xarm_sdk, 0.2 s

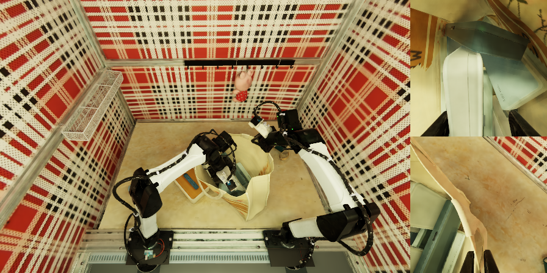R 345 -166 294, 51 47 -72, 74 -67 8, 9. L 213 -41 197, -13 -45 -88, -42 83 -36, 57. Camera -118 57 886, 63 0 -77, 0 -100 -1
right.set_servo_cartesian([345.4, -166.4, 293.7, 173.4, -43.3, 52.6])
right.set_gripper_position(86)
left.set_servo_cartesian([212.6, -40.7, 196.6, -157.7, -17.3, -160.3])
left.set_gripper_position(540)

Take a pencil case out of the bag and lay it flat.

right.set_servo_cartesian([345.3, -166.1, 293.8, 173.3, -43.3, 52.7])
right.set_gripper_position(0)
left.set_servo_cartesian([219.8, -49.1, 200.9, -154.3, -14.2, -159.9])
